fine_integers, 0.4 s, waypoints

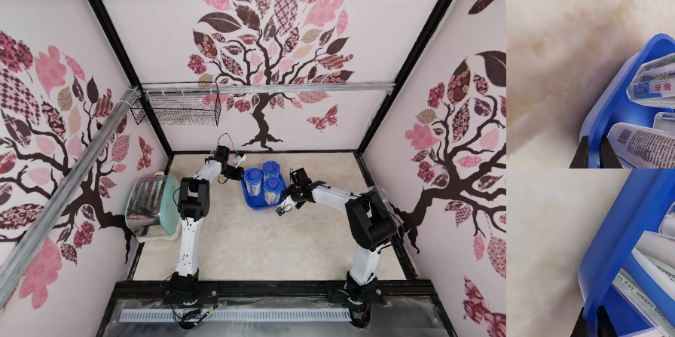R 385 -92 51, 35 34 -87, 61 63 49, 9. L 530 109 45, 21 -66 -72, -51 -71 50, 10. Camera -124 50 910, 63 2 -77, 0 -100 -2
38503,-9170,5062,10752,26503,6845,874,53004,10944,4485,23754,-5593,5030,1014

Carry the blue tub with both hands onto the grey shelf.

38216,-9320,8373,11097,26651,6715,0,52619,10863,7837,23713,-5472,4865,0
